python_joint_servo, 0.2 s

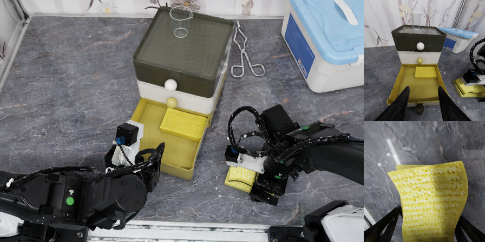R joints 27 70 26 -38 -8 -43, 148 -200 15, 4 18 -98, 94 -33 -2, 94. L joints -85 63 22 6 -61 -35, 164 64 165, 90 -35 -27, -35 -94 6, 54. Camera -146 -26 773, 52 3 -85, 4 -100 -1
right.servo_j([0.468, 1.224, 0.460, -0.664, -0.140, -0.748])
right.gripper.move(0.094)
left.servo_j([-1.489, 1.107, 0.378, 0.112, -1.062, -0.618])
left.gripper.move(0.054)

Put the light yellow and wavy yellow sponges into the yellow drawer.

right.servo_j([0.469, 1.232, 0.448, -0.625, -0.139, -0.754])
right.gripper.move(0.085)
left.servo_j([-1.677, 1.194, 0.445, -0.401, -1.210, -1.106])
left.gripper.move(0.055)
